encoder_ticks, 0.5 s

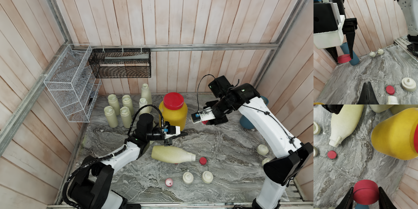R joints 30 105 119 -83 -7 -80, 334 -91 267, 23 29 -93, 90 31 31, 38. L joints -26 82 43 29 60 31, 266 11 251, 6 -99 -8, -92 -3 -39, 0. Camera -139 101 911, 66 4 -75, 3 -100 -3
2392,3245,3396,1104,1968,1140,38,1752,2978,2538,2383,2726,2399,0

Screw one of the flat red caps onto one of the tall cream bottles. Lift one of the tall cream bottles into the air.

2362,3266,3421,1087,1959,1152,0,1725,2978,2591,2125,2659,2408,18
